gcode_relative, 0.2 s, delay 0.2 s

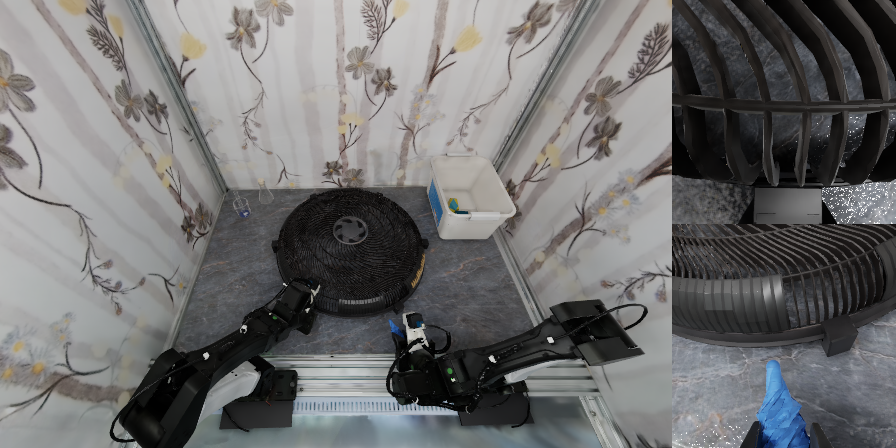R 102 -82 75, 78 27 -57, 23 -96 -14, 27. L 198 182 23, 45 -26 -85, -50 -86 0, 27. Camera -127 88 870, 62 0 -78, -3 -100 -2

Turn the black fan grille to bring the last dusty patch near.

T1 G91 G1 X0.0 Y0.0 Z0.0 A0.0 B0.0 C0.0 S0.0
T2 G91 G1 X11.1 Y13.6 Z0.5 A0.0 B-0.1 C-3.3 S0.0
